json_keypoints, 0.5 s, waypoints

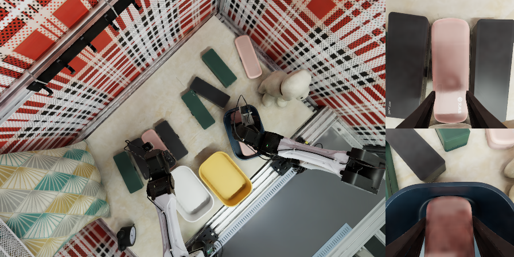R 293 -248 39, 51 -26 -82, -45 -89 0, 74. L 427 136 46, 35 -6 -93, -15 -99 1, 51. Camera 400 -42 882, 2 -2 -100, -69 -72 0
{"right": {"points": [232.5, -216.6, 137.6, 314.7, -205.4, 38.9, 272.2, -289.7, 39.0]}, "left": {"points": [384.7, 143.1, 158.5, 421.1, 100.4, 46.6, 432.1, 170.9, 46.0]}}

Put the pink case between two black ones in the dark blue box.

{"right": {"points": [232.5, -217.2, 126.7, 311.7, -212.0, 28.6, 277.6, -282.2, 28.4]}, "left": {"points": [382.9, 142.1, 151.0, 416.3, 101.0, 37.7, 427.6, 170.2, 37.6]}}
